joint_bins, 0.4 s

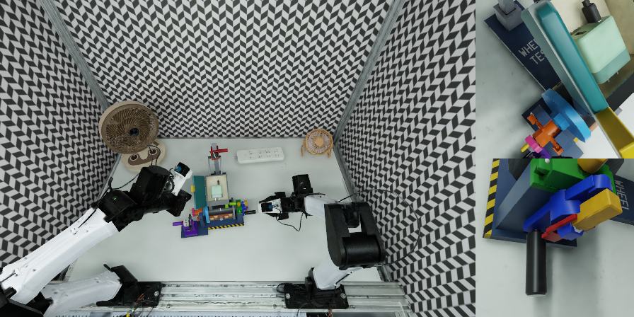R joints 4 92 40 -11 -51 -92, 295 -151 69, 21 79 -58, 89 10 45, 33. L joints -36 63 56 -40 2 -5, 252 117 226, 52 -43 -73, -56 -83 9, 0. Camera -114 -60 871, 64 1 -77, 1 -100 -1

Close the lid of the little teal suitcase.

121 133 119 141 117 115 91 128 128 128 128 128 128 0
